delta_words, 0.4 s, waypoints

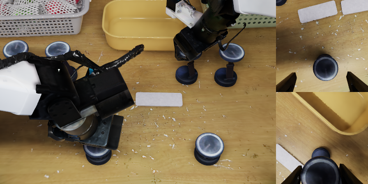R 126 630 642, -27 91 31, 75 0 66, 63. L -92 637 409, 6 91 41, 98 2 -19, 86. Camera 726, 0 78 63, 100 0 0

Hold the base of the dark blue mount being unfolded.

R near 2 tipaway 0 open 25 L right 9 down 48 near 1 tipaway 0 open 2
